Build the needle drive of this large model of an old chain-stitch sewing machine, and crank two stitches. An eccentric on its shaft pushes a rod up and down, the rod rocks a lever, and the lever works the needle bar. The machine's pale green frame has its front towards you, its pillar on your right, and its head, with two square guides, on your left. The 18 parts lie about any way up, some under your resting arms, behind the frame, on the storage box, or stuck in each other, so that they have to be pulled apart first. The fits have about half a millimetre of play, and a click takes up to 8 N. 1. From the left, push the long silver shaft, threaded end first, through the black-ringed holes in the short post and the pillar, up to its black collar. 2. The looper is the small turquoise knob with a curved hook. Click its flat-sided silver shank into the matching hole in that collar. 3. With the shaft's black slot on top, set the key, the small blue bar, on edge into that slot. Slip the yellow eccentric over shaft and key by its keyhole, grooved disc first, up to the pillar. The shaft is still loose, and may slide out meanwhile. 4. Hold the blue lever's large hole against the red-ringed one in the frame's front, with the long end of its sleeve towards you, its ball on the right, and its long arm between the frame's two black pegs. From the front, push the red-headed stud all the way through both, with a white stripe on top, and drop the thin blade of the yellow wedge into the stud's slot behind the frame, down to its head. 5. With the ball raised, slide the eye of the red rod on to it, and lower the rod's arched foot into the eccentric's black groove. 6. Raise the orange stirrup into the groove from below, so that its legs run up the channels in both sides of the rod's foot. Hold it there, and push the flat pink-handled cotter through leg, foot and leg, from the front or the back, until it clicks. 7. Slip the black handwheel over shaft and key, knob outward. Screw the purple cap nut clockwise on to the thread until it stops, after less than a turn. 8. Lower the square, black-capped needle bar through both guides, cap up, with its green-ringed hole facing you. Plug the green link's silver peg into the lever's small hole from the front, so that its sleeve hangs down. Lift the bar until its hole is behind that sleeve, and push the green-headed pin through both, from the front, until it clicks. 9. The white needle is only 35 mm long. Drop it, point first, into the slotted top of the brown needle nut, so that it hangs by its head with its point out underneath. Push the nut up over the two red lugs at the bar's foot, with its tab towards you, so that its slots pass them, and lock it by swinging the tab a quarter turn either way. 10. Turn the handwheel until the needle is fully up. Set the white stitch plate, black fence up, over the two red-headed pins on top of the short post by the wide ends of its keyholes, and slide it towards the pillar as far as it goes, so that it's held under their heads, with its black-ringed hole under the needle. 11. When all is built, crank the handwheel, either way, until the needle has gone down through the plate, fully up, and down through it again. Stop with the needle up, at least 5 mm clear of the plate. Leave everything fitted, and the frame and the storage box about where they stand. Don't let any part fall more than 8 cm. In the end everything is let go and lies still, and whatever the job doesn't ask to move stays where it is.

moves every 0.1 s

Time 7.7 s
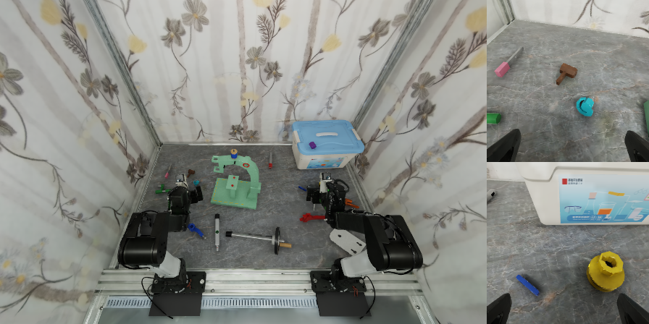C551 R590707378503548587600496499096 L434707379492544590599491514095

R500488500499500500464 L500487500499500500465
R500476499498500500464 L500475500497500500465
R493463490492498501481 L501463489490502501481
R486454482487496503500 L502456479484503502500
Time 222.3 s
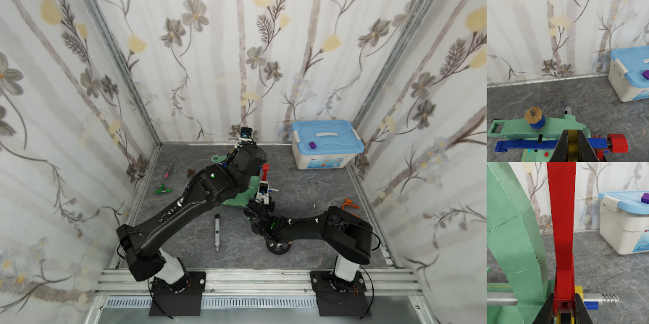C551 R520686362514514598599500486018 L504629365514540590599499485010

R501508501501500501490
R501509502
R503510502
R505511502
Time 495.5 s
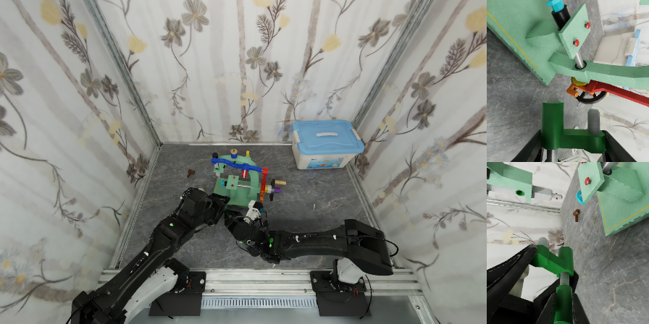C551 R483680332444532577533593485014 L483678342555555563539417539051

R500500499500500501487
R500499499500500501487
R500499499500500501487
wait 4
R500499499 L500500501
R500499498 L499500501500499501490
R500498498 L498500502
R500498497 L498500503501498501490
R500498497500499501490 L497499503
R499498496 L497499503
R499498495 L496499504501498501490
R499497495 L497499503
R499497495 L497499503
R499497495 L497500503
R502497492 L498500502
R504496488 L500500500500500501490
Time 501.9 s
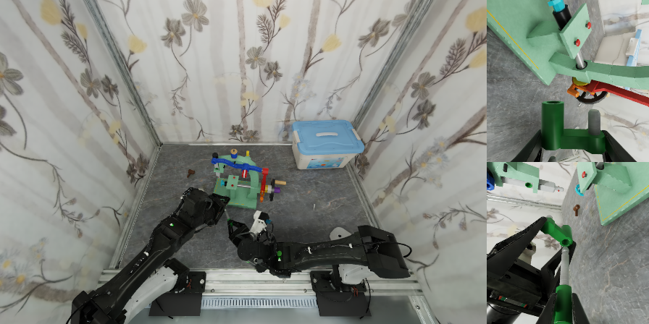C551 R487676320444531577533593486014 L484678342555555562539417539051

L492502518502504496490
L489493521505509492490
L491484517508516488490
R496498505501504503490 L494474511511521485490
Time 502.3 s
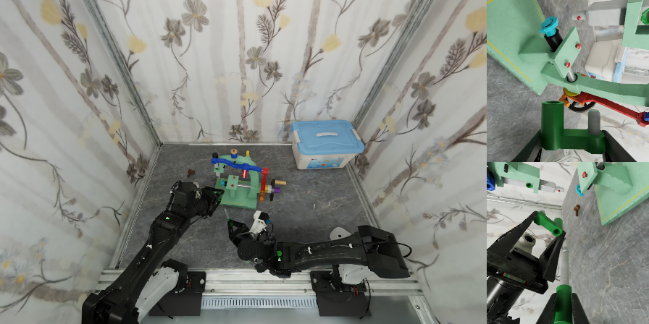C551 R487676320444531577532594486014 L477676350561548563531412536051

R493497510502507504490 L498468509513524483490
R487494518505512507490 L501466507514526483490
R483487523507516511490 L501462507515526483490
R482483527508519515490 L501461505516524485490
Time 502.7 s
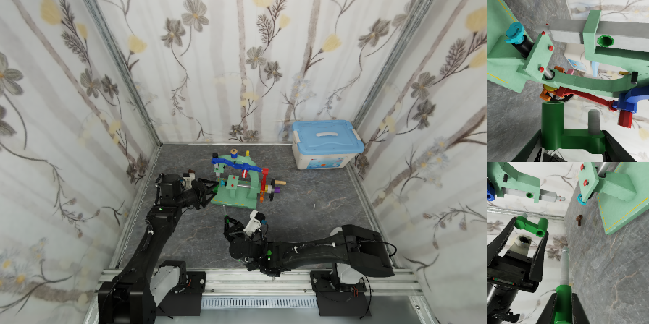C551 R483678325452525584528595487014 L473669356577531555521405525051

R482481528509520515490 L500463503515521486490
R484480529509520516490 L500467500514519488490
R484479529509520516490 L498471500512516489490
R486480527509519515490 L497475500510514490490
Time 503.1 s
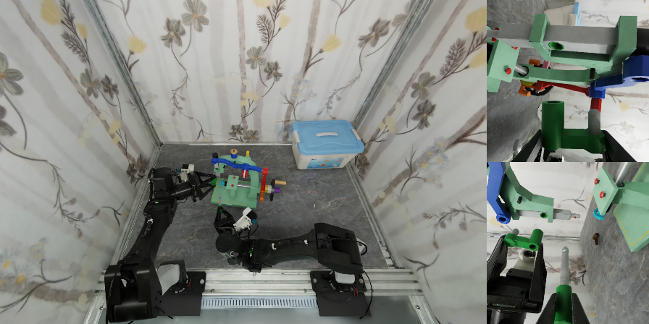C551 R477675335468512594513599492014 L472661358588515546511401511051

R488482523508517513490 L497478501508512491490
R491485518506515510490 L498481501507510493490
R493487514505512508490 L499484503506509494490
R494489511504509507490 L499486505505508494490
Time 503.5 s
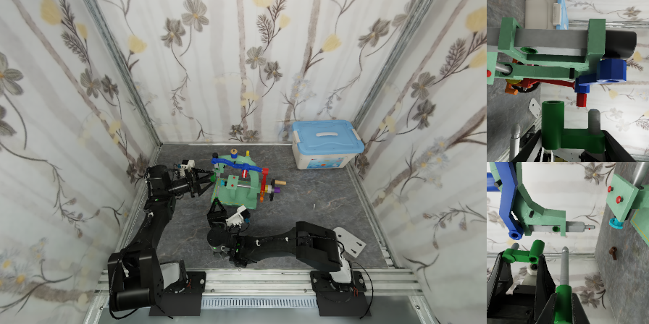C551 R473672341482503598501600497014 L471657359592506539505400505051

R495492509504507505490 L499489507505507495490
R496494506503505503490 L499491505504505496490
R496496503502502502490 L500493505503503498490
R497496501 L500495505502502499490
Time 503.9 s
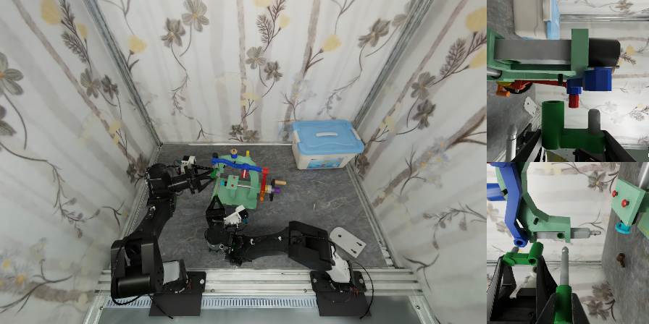C551 R473671343489499599497600500014 L471655361594501535501400501051

R496496500 L500498508
R496498500 L500499508
R495498500 L500499506
R495499500 L500500503
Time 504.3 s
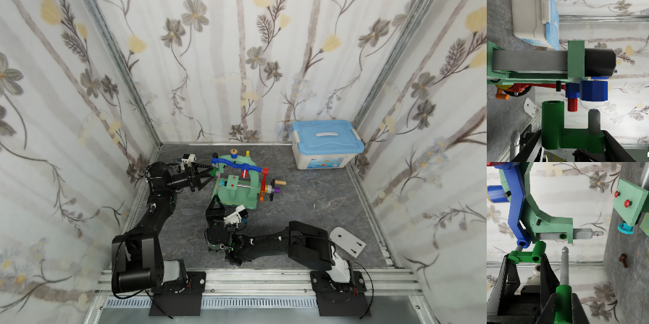C551 R473670343489499599496600501014 L471654363594501535501400501051

R496500500
R497502500
R498503500
R498502500
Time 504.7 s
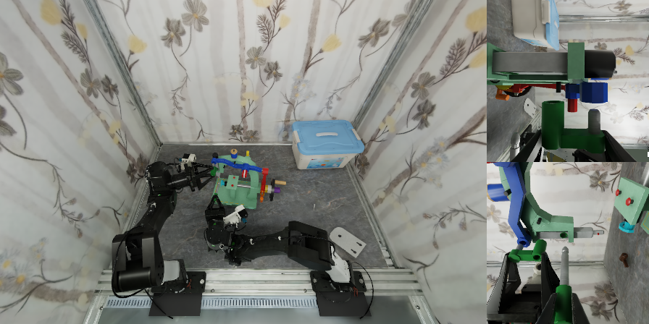C551 R472670343489499599496600501014 L471654363594501534501400501051

hold
hold
hold
hold
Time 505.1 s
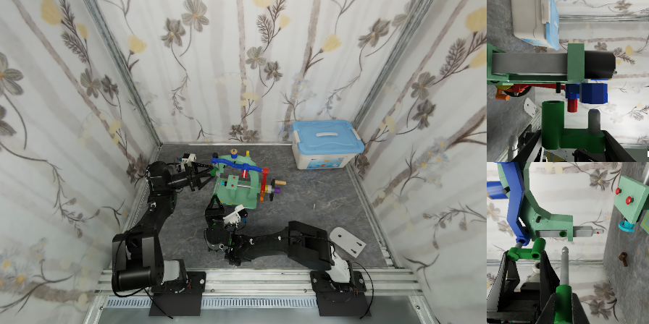C551 R472671343488499599497600501014 L471654363594501534501400501051

hold
L500500502500499500490
L501500503500498500490
L501500505500497500490
L500500507500495500490
L501500507500495500490
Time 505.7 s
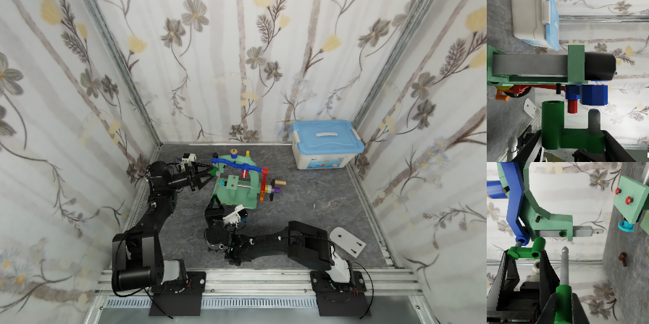C551 R472671343488499599497600501014 L471654364594501535501400501051

L501500508500494500490
L500500507500495500490
L500500505500496500490
L499500504
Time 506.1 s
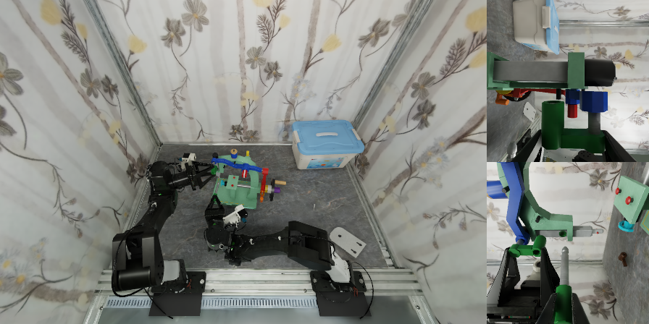C551 R472671343488499599497600501014 L471654365593501537501400501051

L500500503
L500500503
hold
hold
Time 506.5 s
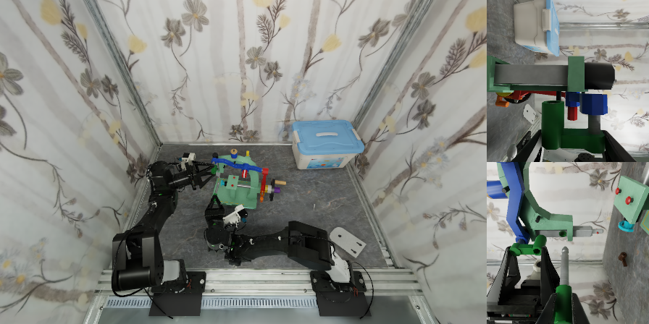C551 R472671343488499599497600501014 L471654366592501539501400501051

hold
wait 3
L500500501
L500501502
L500500504500502500490
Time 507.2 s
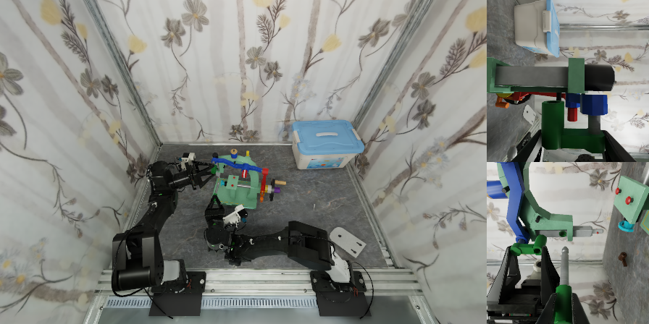C551 R472671343488499599497600501014 L471655366592501539501400501051

L500500505500503501490
L499500505500505501490
L499501504500505501490
L499502503500505501490
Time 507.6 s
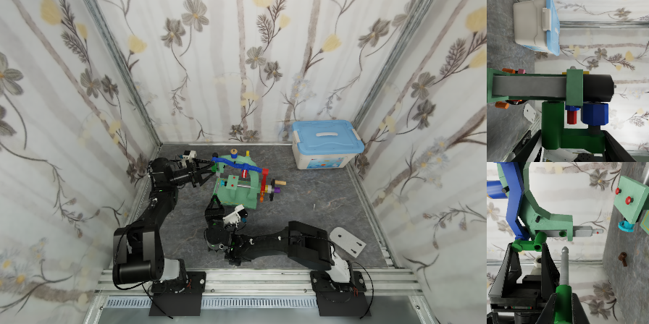C551 R472671343488499599497600501014 L472654368593502537501400502051

L500502503500504501490
L500502502500503501490
L500502502
L500502503
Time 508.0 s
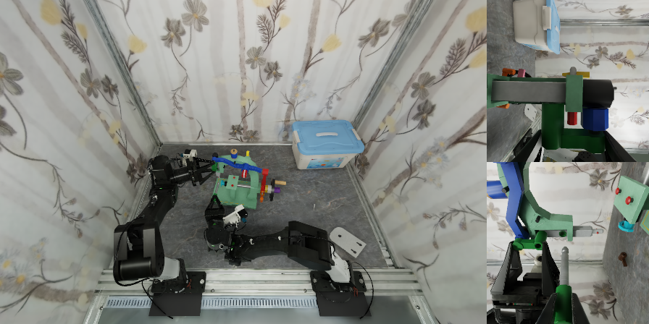C551 R472671343488499599497600501014 L472654369594502535502400501051

L500502503
L499502504
L498502504500499500490
L498503504
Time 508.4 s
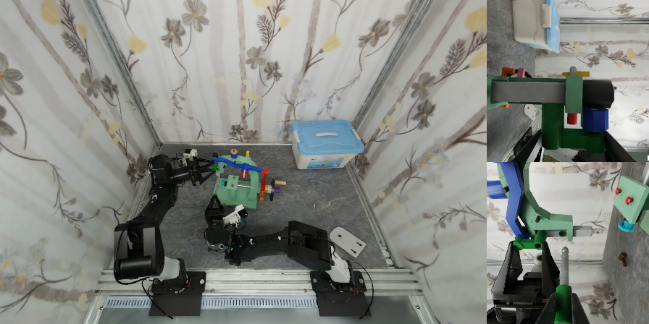C551 R472671343488499599497600501014 L472654369594502534502400502051

L499503504
L499502503500500500490
L499502502
L499502502
L499502502
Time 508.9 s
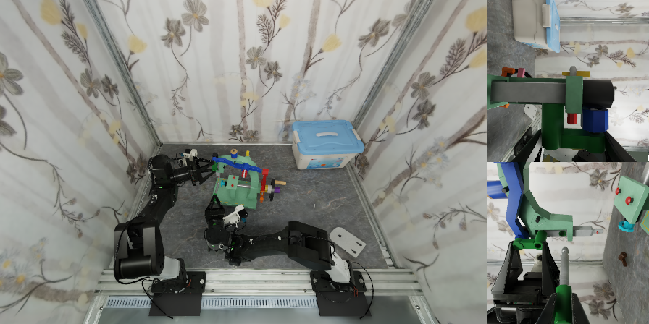C551 R472671343488499599497600501014 L472654369594502534501400501051

L499502502
L500502502
L500502502
L500502502
L499502502
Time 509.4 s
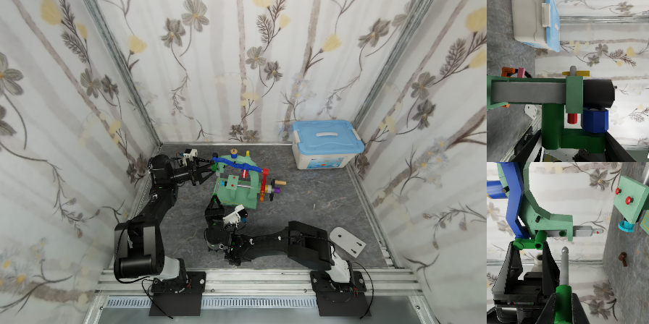C551 R472671343488499599497600501014 L472654369594502533502400501051

L499501502
L499501502
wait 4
L500501501500499500517
L500501501500499500517
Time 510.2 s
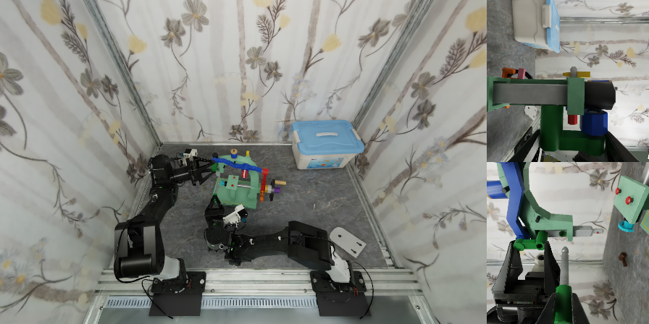C551 R472671343488499599497600501014 L471655370594502535501400502061

L500501501500500500513
L501497495
L502496493501503500500
L502496494501503500500
L502496495
L501496495
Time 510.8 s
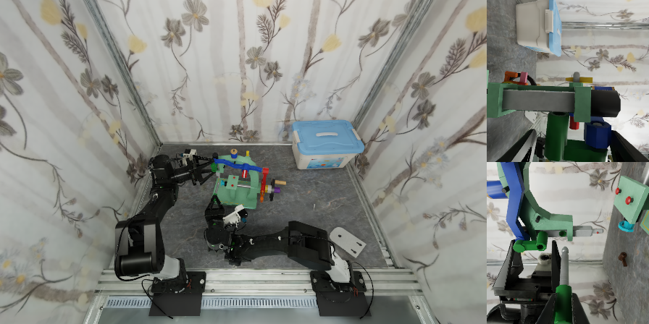C551 R472671343488499599497600501014 L471656371593502536501400503067

L501496495
L501496496
L501497497
L500498499
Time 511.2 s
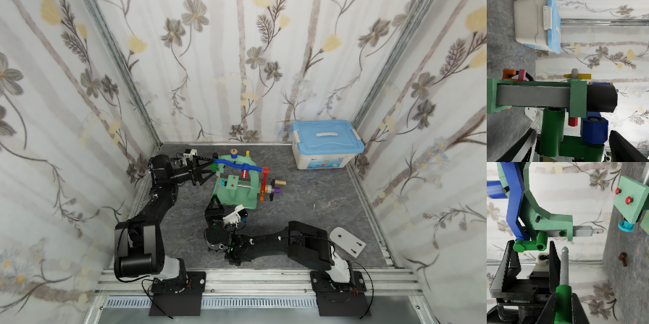C551 R472671343488499599497600501014 L471655370594502534501400502067

hold
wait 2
L489500497
L479500493
R493487500500500497490 L471508487500500503460
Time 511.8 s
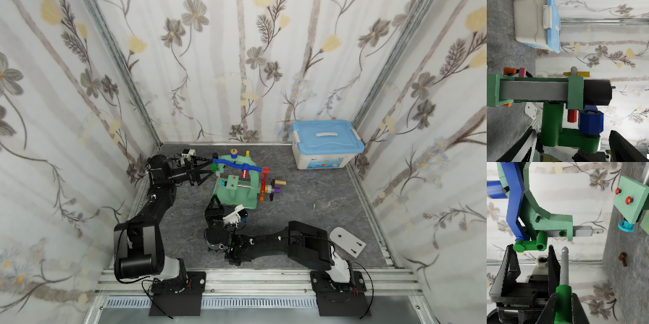C551 R472671343488499599498600501014 L468654369594502534502400502058

R487475500501500495490 L466516482500499506460
R486474500501500495490 L477518483499500506460
R489480506501500495490 L489532486497502506473
R493490512501500493490 L498548487495503506483
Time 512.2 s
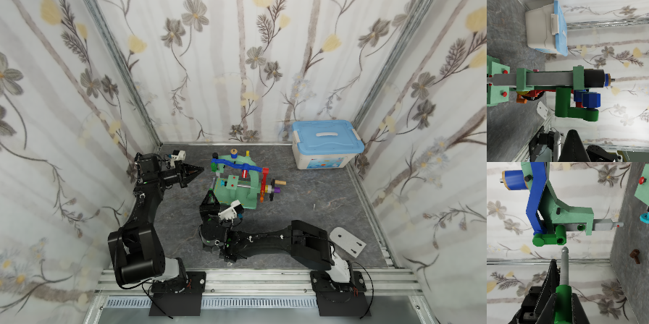C551 R469662344488498599496600502014 L461657367593508536510401497000

R494493516501500494490 L501556491494502506500
R494497513501500494490 L501559499493503506500
R493502506500499494490 L501556507495504506500
R492507500500498494490 L501554512494505506500
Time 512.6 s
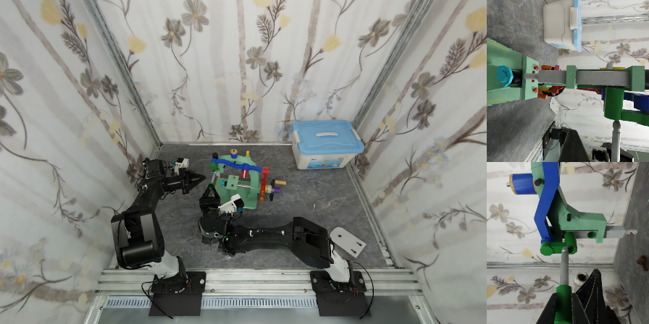C551 R469659348491497600497600503014 L460672368593515533515401502000

R493508498500498494490 L504547516496507504500
R493507498500498495490 L506538515497507502500
R493506498500498495490 L506532513497507500500
R494505499500498496490 L505528509496505499500
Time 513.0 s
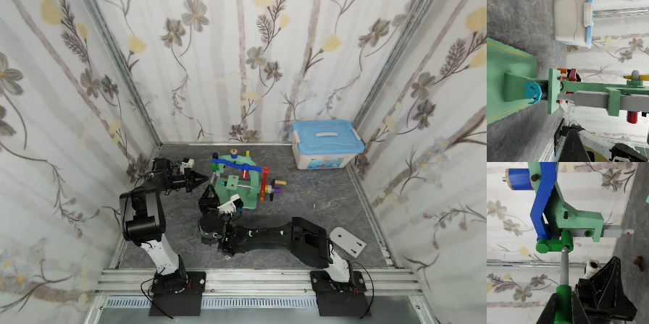C551 R468660348490498599500600502014 L461682374595517526518402501000

R496502499 L505524507496504499500
L504518502496503498500
L506515501495503498500
L507513501495502498500
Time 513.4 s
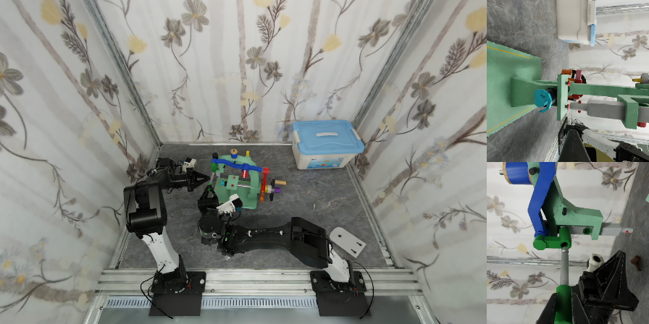C551 R467661348489498599502600502014 L462685377596518524518402500000

L509513501494502497500
L509514501494502497500
L508516502494501497500
L508517502493501497500
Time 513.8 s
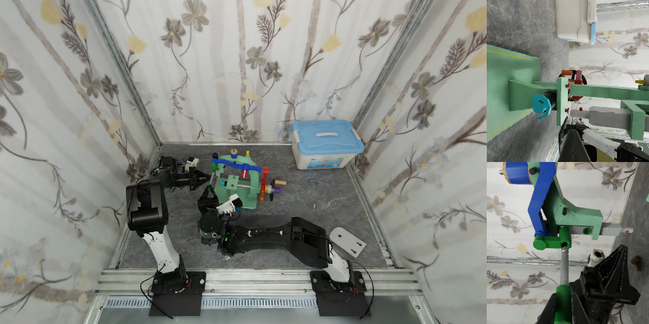C551 R467661348489498599502600502014 L465685378596517522518402499000

L507516500493501497500
L505516497492501497500
L503516496492500497500
L502515495492500497500
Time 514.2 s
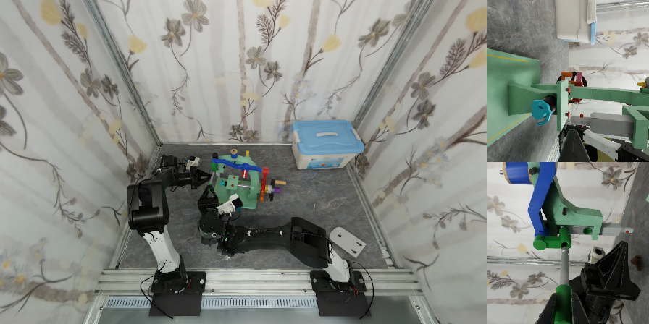C551 R467661348489498599502600502014 L466686379596517522518402498000

L502514495492500497500
L502513494493501497500
L502512494493501497500
L502508495495501498500
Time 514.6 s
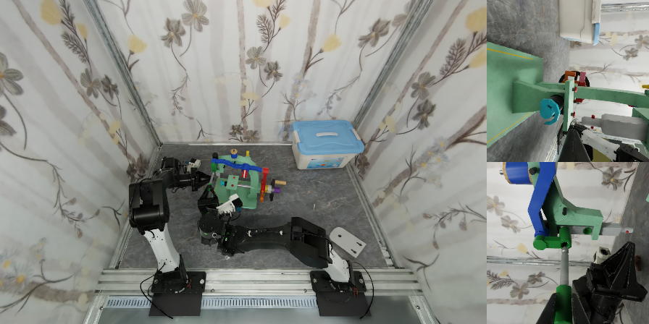C551 R467661348489498599502600502014 L466689379596517521517401503000

L502502496
L501498498
L500498499
hold
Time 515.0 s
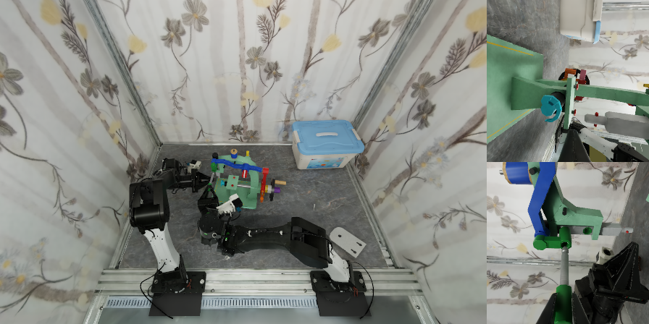C551 R467661348489498599502600502014 L466690378597516520516401505000

hold
hold
L500499502
L500499502
L500499502
L499499502
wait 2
L505500503
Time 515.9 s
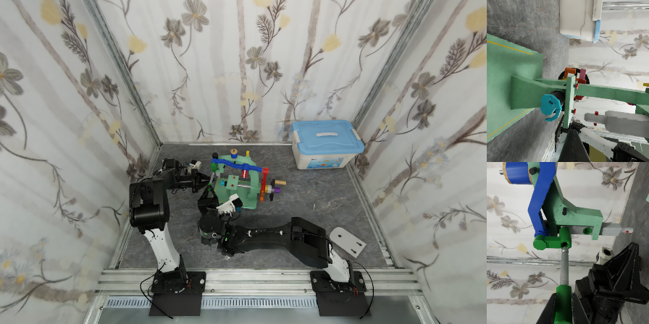C551 R467661348489498599502600502014 L466689378597516520515401505000

L511501504
L517503504501499500500
L519502503
L515493505503499501500
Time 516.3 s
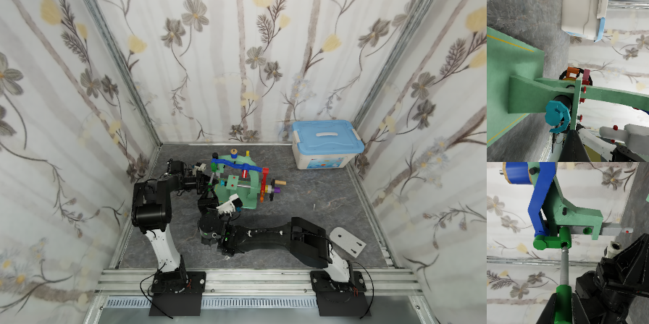C551 R467661348489498599502600502014 L472693377597515518514401509000

L510484508505498502500
L504479507505498503500
L501477504504497503500
L499477502503497503500
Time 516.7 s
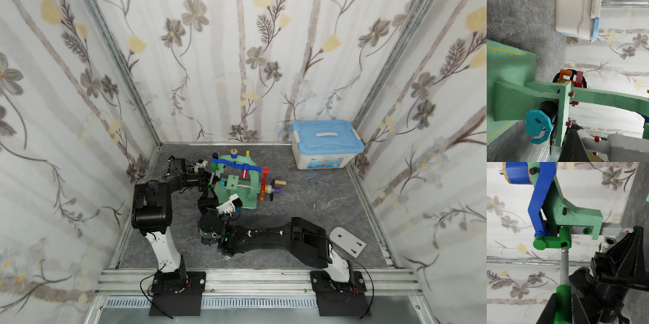C551 R467661348489498599502600502014 L474689379597514518513401507000

L499475502503497503500
L499473502503498503500
L499471502503498503500
L499477502503498503500
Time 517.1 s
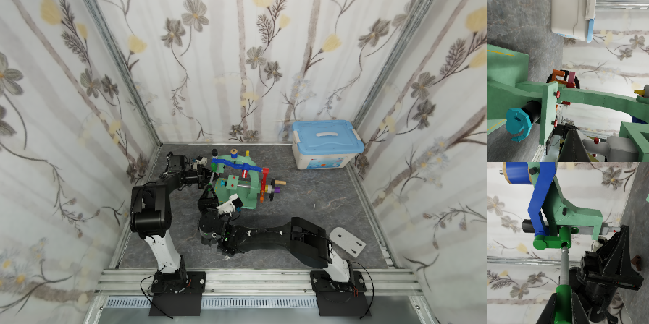C551 R467661348489498599502600502014 L474683379597514519513401507000

L499484500503498503500
L499490500503498503500
L499492501503498503500
L499491501504498503500
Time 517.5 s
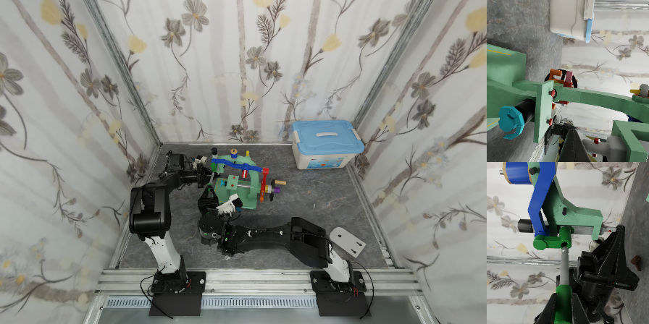C551 R467661348489498599502600502014 L474682379597515519514401508000

L499491501504498503500
L499492501504499502500
L500495501
hold
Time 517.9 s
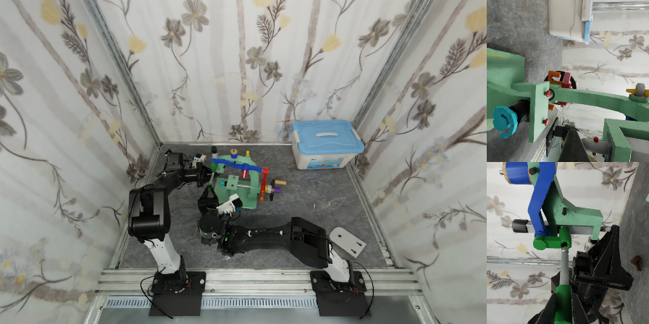C551 R467661348489498599502600502014 L473680379597516520515401505000

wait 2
R501500503
R501500506
R501499508
R501499509
R501499511
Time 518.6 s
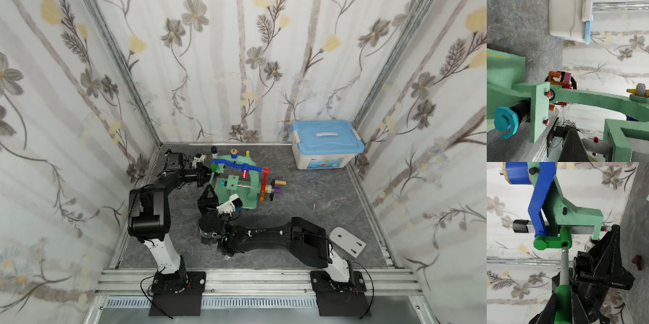C551 R467661348489498599501600502014 L473680379597516520516401505000

R501500513
R501500511
R500501508
R499501505
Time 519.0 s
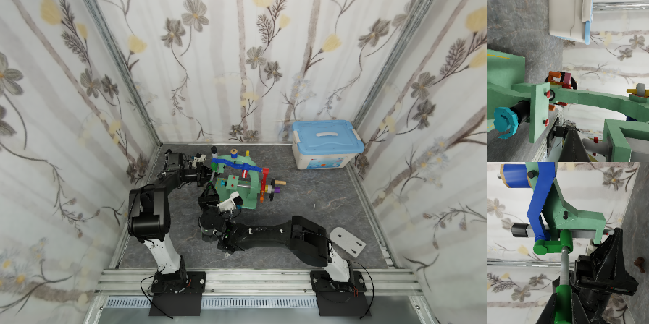C551 R468660350489498599501600503014 L473680379597516520516401504000

R499502504
R499501504
R499502504
R500501504
R500502504
R500501502
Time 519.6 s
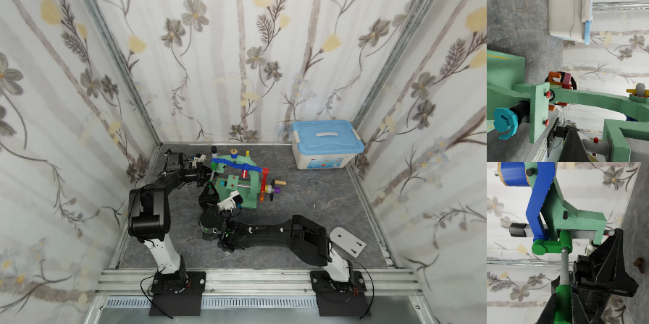C551 R468660351488498599502600502014 L473680379597516521516401504000

hold
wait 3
R501500503
R502500506
R502500509
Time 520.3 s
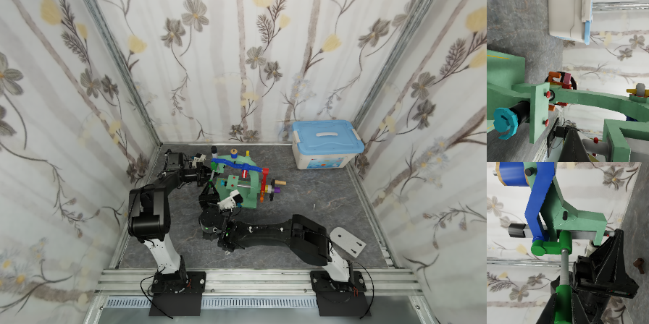C551 R468661352488498599502600502014 L473680379597516521516401504000

R502500511
R502499511
R501499510
R500500510
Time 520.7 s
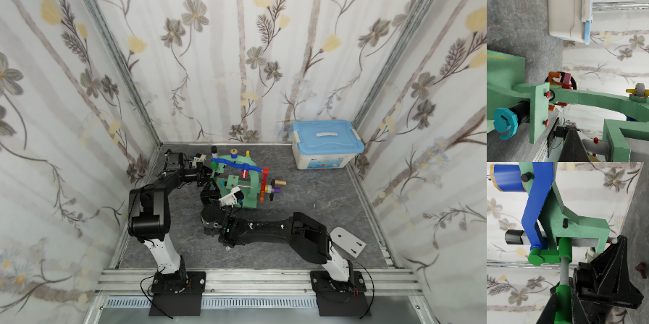C551 R469660356489498599502600502014 L473680379597516521516401504000

R500500510499500501490
R500500509
R500501508
R500502507
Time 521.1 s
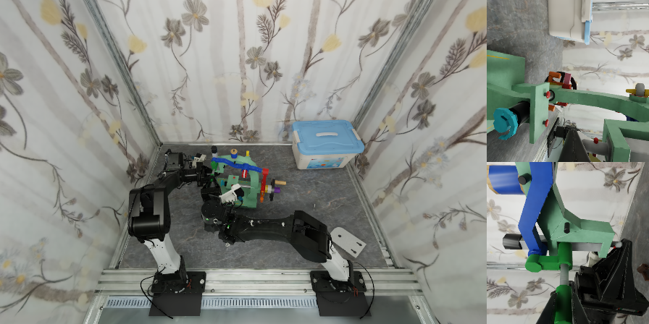C551 R469660358489499599501600502014 L473680379597516521516401504000

R500502506
R500502506
R500502506
R500502504
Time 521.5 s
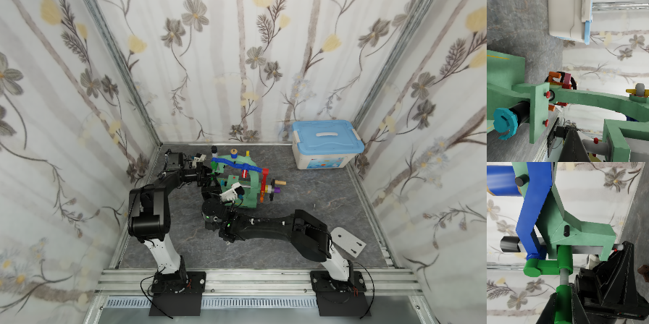C551 R469660360488499599502600501014 L473680379597516520516401504000

R500502503
R500502502
R500502502
R500502502
R500502502
R500502502
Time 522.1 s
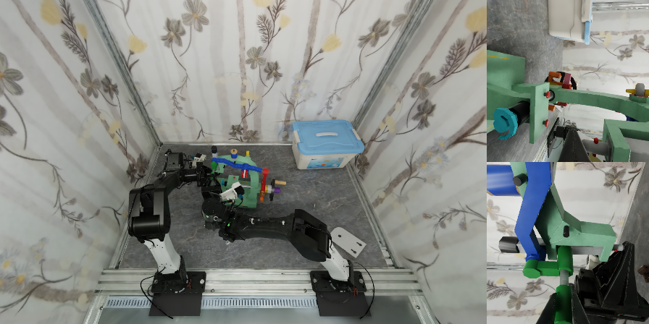C551 R469660360488499599502600501014 L473680379597516520516401504000

hold
hold
hold
hold
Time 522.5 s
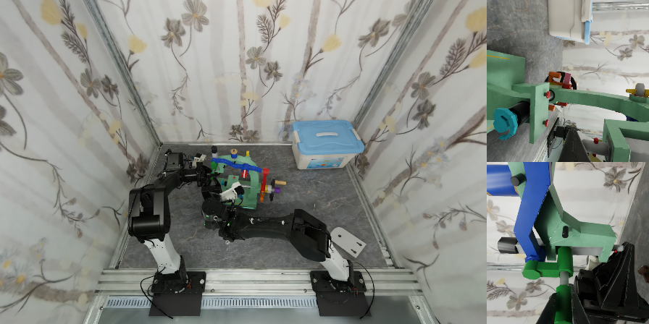C551 R469660360488499599501600501014 L473680379597516520516401504000

R502501505
R504501510
R504500513
R504500514
